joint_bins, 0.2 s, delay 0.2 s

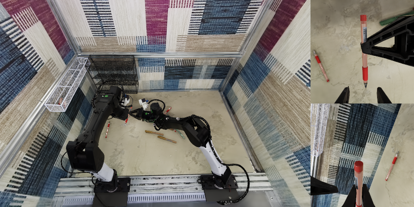R joints 45 136 92 40 -34 72, 390 215 165, 19 98 -5, 24 -10 -97, 8. L joints -7 90 90 -72 4 11, 337 248 208, 26 -11 -96, -34 -94 1, 37. Camera -119 58 888, 63 -1 -78, -3 -100 -1

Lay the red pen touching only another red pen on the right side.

128 128 128 129 128 128 0 128 128 128 126 128 128 105
